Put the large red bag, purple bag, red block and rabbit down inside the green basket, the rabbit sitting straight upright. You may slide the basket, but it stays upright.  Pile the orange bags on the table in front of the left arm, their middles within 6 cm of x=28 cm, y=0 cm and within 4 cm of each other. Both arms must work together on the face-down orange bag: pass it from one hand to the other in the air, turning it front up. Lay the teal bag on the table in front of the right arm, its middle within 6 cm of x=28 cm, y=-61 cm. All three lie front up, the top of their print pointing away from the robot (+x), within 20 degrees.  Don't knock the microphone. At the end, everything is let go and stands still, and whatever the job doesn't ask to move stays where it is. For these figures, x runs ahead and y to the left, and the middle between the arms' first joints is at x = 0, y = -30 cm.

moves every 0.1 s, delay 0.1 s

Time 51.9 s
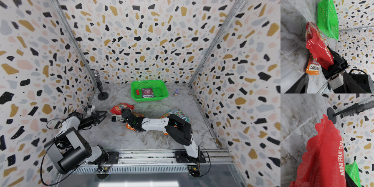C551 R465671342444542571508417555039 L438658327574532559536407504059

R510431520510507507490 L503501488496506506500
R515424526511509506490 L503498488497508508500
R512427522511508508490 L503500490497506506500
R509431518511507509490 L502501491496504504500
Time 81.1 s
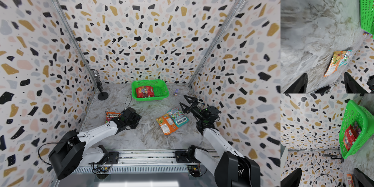C551 R583639349449505586501600495085 L507678323558571540546431556062

L549499497514509489491
L549497496514509489500
L549496496515509489500
L550495495515509488500
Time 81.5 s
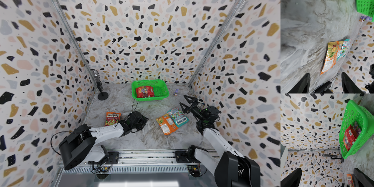C551 R583639349449505586501600495085 L519679321567563539545423545054

L548495495515509489500
L548495495516510488491
L546493496516510488491
L544490497516509488500
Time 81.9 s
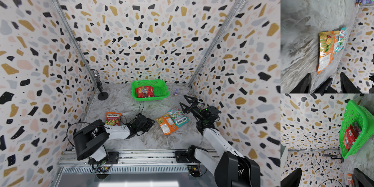C551 R583639349449505586501600495085 L533682317576553537544416531045

L538486499514507488500
L529489501511505490500
L520496502508503492500
L515503501506502494500
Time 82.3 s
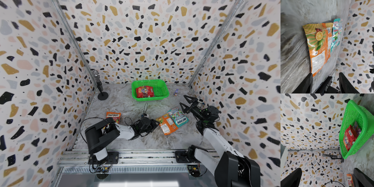C551 R583639349449505586501600495085 L541682317581545537540411521045

L513505499504502495500
L512504498504501496500
L511503498504501496500
L511504498504501496500
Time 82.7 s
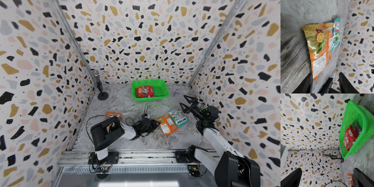C551 R583639349449505586501600495085 L542685317582544537539410520045

L510506499503501497500
L509504499503501497500
L508500499503501497500
L508497499503501497500
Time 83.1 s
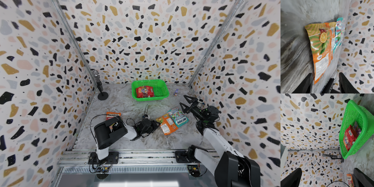C551 R583639349449505586501600495085 L543687317582544537539410520045

L508497498503501497500
L507498498503501497500
L507498498503501497500
L506499499502501498500
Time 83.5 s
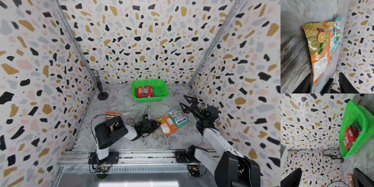C551 R583639349449505586501600495085 L544687317583542536537409519045

L504498500
L502498501
hold
hold
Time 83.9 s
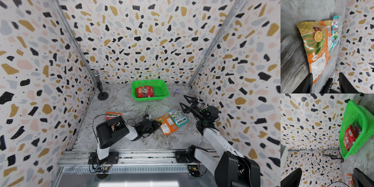C551 R583639349449505586501600495085 L545686317584540537536408517045

L499502499
L499502499
L499502499
L499502499
L499502499
L499502499
L499502500
L497511500
L495520501
L496525502
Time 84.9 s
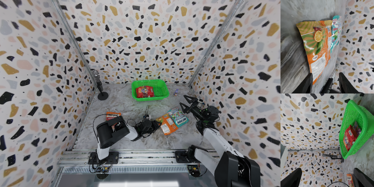C551 R583639349449505586501600495085 L545688317584540537537409517045

L496524502
L501514502
L504508503
L508508505
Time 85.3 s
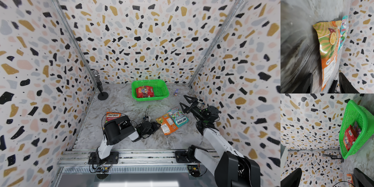C551 R583639349449505586501600495085 L545694317584540537536408517045

L512508507
L509509505
L508509504498500503500
L507509503498500503500
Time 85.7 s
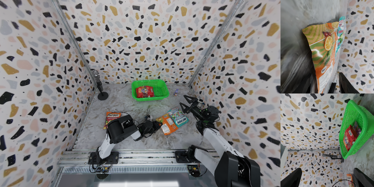C551 R583639349449505586501600495085 L549694320585537538534407516045

L507509504498500503500
L505509504498500503500
L505505503498500503475
L505502503498500503475
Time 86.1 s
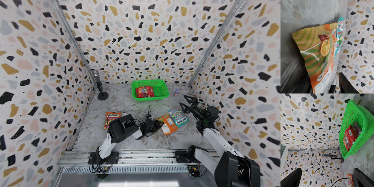C551 R583639349449505586501600495085 L552694321584538537535408516033

L505499503499500502467
L505496502500500500479
L502497502500500500489
L501498501499500500490
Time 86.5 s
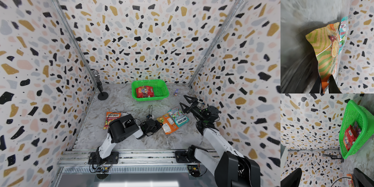C551 R583639349449505586501600495085 L553695322584540537537408517011

L501498501499500500490
L501498501
L501498501
L500498501
L500498500
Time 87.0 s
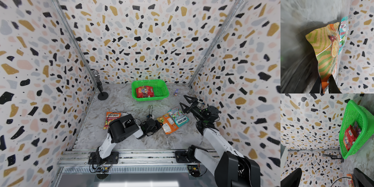C551 R583639349449505586501600495085 L553695322584540537537409517011

hold
hold
hold
hold
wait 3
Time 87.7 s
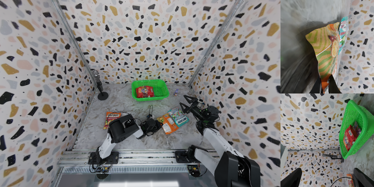C551 R583639349449505586501600495085 L553695322584541537537409517011

L498488500501500498490
L497478500502501496490
L495464500503502494490
L495451500504503491490
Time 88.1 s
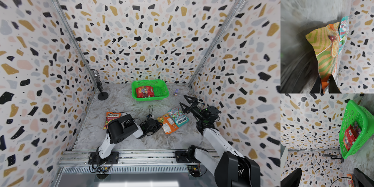C551 R583639349449505586501600495085 L552693321583542536538409518011

L496450502505503490490
L489450504506503488490
L482455504506503489490
L480463502505503491490
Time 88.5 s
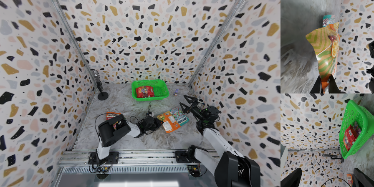C551 R583639349449505586501600495085 L549680321587535534532407516011

L477460503506503489490
L474458502507504488490
L470461502507504489490
L469458502509504488490
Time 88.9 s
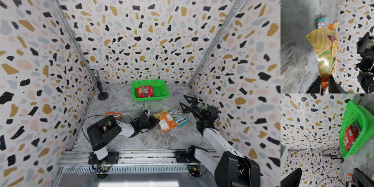C551 R583639349449505586501600495085 L541674321589532533528405516011

L468457501510505487490
L466458500510506487490
L465458500510506487490
L466457499511506488490
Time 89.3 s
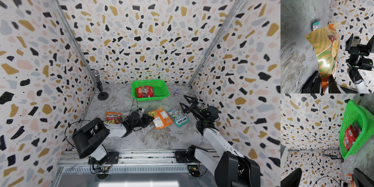C551 R583639349449505586501600495085 L527665323591524533520403516011

L466457497511507488490
L466460495511507489490
L465465495510507490490
L465469493508507491490
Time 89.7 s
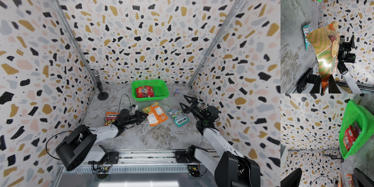C551 R583639349449505586501600495085 L517655324594513533510401510011

L464470493508508491490
L464469492507508491490
L465470492507508492490
L478478490528508501490
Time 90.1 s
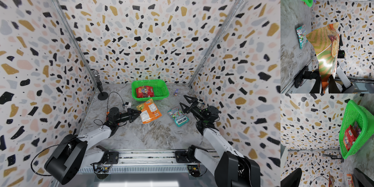C551 R583639349449505586501600495085 L504647326595504532502400507011

L491486490548507510490
R493501496501496500500 L500494490566505517490
R485503492501492500500 L500495494576502520490
R473505486501485500500 L499495497581500521490
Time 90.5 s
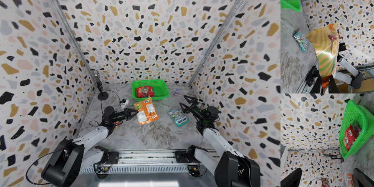C551 R583640348448505585501600495085 L500643324596501527512408463011

R462506481501480501500 L499495498584500521490
R469503484502483501500 L499495498564500515490
R468503482502481501500 L499495498565499515490
R465502481502480501500 L499495499569499516490
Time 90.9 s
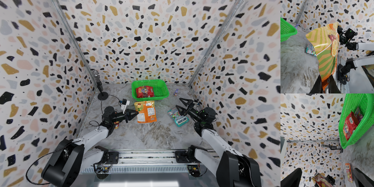C551 R574642344436504577501600495085 L500643323596502526523445420011

R471501484502483500500 L499495500557499513490
R468502481502481500500 L499494500561499514490
R466503480502480501500 L499494500567499516490
R471503483502483501500 L499494500555499512490
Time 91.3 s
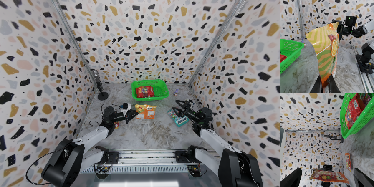C551 R564644339422503563501600496085 L500644323596502527527503404011

R469504481501482501500 L499494500560499514490
R468502480502481501500 L499494500567499516490
R473501483502484500500 L499494500555499512490
R474502483502484500500 L499494500556499513490
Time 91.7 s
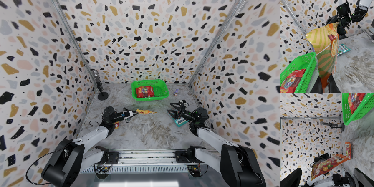C551 R554646334412503547501600496085 L500643323596502527522554419011

R476502484502485501500 L499494500554499512490
R473503483502484501500 L499494500554499512490
R481501487502488501500 L499494500541499509490
R485499489503490501495 L499494500537499507490
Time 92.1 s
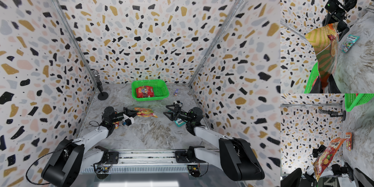C551 R547648330406502534501600496085 L500643323596501527514584448011

R487498490503491501495 L499495500533499507490
R486500490501491500500 L499495500532499506490
R487500491501492500500 L499495500529499505490
R489499492501493500500 L499495500526500504490
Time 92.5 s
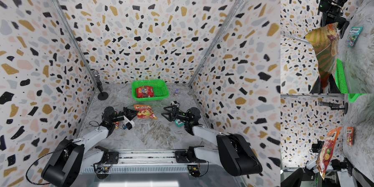C551 R543648327404501527501600497081 L500643323596501527508595471011

R490499494501494500500 L499495500524500504490
R490498495502494500500 L499496500522500504490
R490498495502494501500 L499496500522499504490
R492497497502495501500 L499496500518499503490
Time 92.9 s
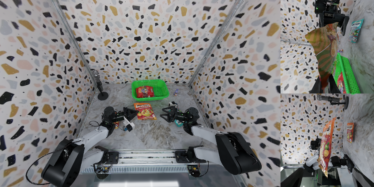C551 R541649325403501523501600497081 L500643323596500527504599485011

R495496498502496501500 L499496500513500501490
R497494499502498500500 L499496500509500500490
R497494499 L499496500507500500490
R497495500 L499496500506500500490
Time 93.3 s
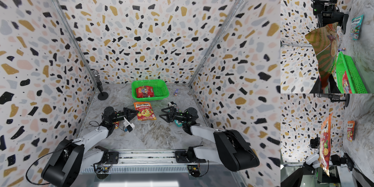C551 R540649325402501521500600497081 L500643323596500527502600494011

R497495500 L499497500506500499490
R498494501 L499497500505500499490
R499495501 L499498500504500499490
R500497500
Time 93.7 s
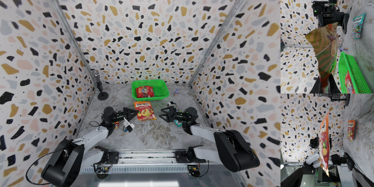C551 R539648325402501520500600498081 L500642323596498527502600499011

L499502502
L499503502
L500502501
hold
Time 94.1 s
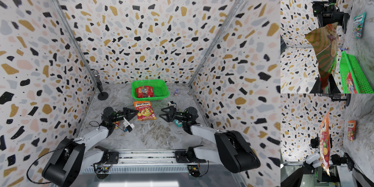C551 R539648325402501520501600498081 L500642323596498527503600500011

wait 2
R491499501501501502494
R481498501501503503495
R474497503501504504484
R475498508499507504487
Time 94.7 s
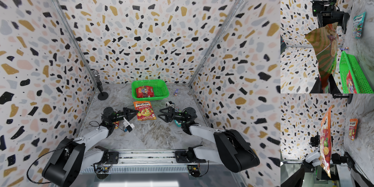C551 R535648323401500517500600500073 L500642323596498527503600500011

R480498512499508504493
R486497514499508504500
R489495514500507504485
R491495513500506503485
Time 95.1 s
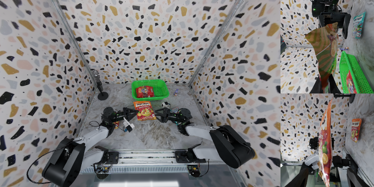C551 R527648324402498520498600500056 L500642323596498527503600500011

R492495511500505503491
R492496509500504503500
R492498509499504503500
R492499508499503503500
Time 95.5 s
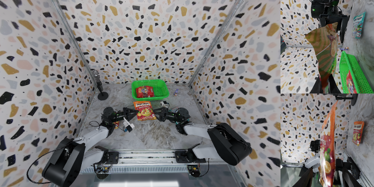C551 R524647325402496521496600501048 L500642323596498527503600500011

R493498508499503503500
R496497508499503502460
R498497506500503502460
R500498506499503502472
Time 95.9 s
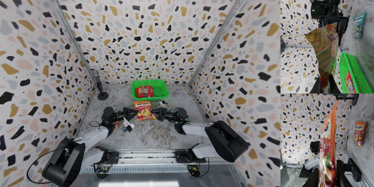C551 R523647326402495522495600500020 L500642323596498527502600499010

R500500504500502501488 L500499500500500500491
R500501504500502501490 L500499500499500500492
R500502504501502500490 L500499500499500500492
R500502503501502500490
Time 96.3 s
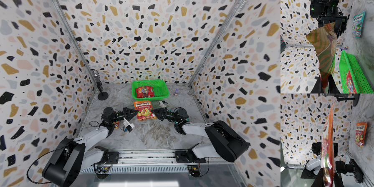C551 R523646326403494522494600499011 L500642324596498528502600500009

R500502503
R500502503
R500502503
R500502503
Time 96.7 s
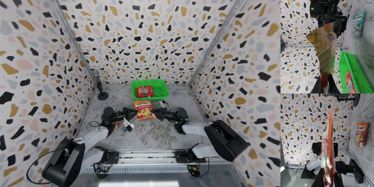C551 R522646326403494523493600500011 L499642324596498528502600500009

R501502502 L500498499
R501501502 L500498499
R501501502 L501498499
R501501502 L501498499
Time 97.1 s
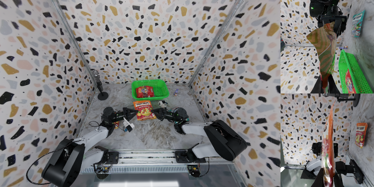C551 R522646326403494523493600500011 L499643324596499529502600499009

R501502502 L501498499
R501502502 L501498499
R501502501 L501498499
R501502502 L501498499
R501502501 L501498499
R501502501 L501498499
L499498499500501499514
L498498498500501499506
R500502500 L484498495501501500530
R499501497495498501490 L470499492505500501523
